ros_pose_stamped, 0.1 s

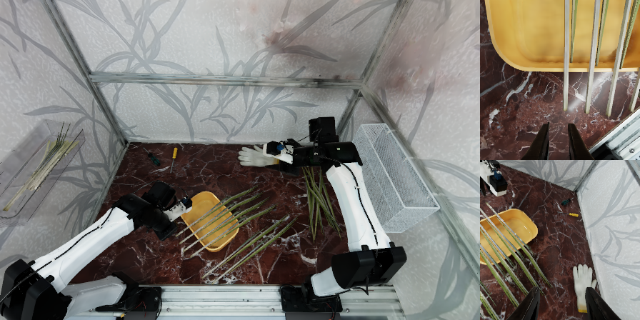R 343 -152 357, 37 74 -56, 89 -11 44, 44. L 204 183 130, 17 -16 -97, -74 -67 -2, 20. Camera -109 -39 895, 64 -2 -77, 0 -100 3
right_pose: {position: {x: 0.3433, y: -0.1515, z: 0.3565}, orientation: {x: -0.593, y: -0.655, z: -0.451, w: 0.126}}
right_gripper: {position: 0.0442}
left_pose: {position: {x: 0.2037, y: 0.1833, z: 0.1297}, orientation: {x: 0.907, y: -0.404, z: 0.114, w: 0.039}}
left_gripper: {position: 0.0204}

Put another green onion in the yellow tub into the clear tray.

right_pose: {position: {x: 0.3363, y: -0.1295, z: 0.3698}, orientation: {x: -0.553, y: -0.670, z: -0.467, w: 0.166}}
right_gripper: {position: 0.0448}
left_pose: {position: {x: 0.2045, y: 0.1699, z: 0.1123}, orientation: {x: 0.908, y: -0.399, z: 0.119, w: 0.051}}
left_gripper: {position: 0.0208}
